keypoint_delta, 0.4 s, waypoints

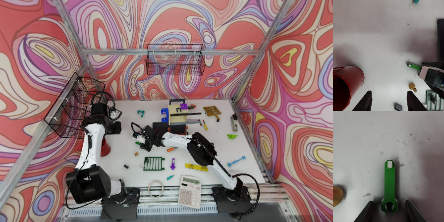R -156 876 424, -56 81 19, 31 -1 95, 41. L -291 689 426, 4 91 40, 100 -5 2, 44. Camera 890, 1 77 64, 100 -1 0

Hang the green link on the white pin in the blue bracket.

R500501501512500538487501460 L500500500504500500495500500
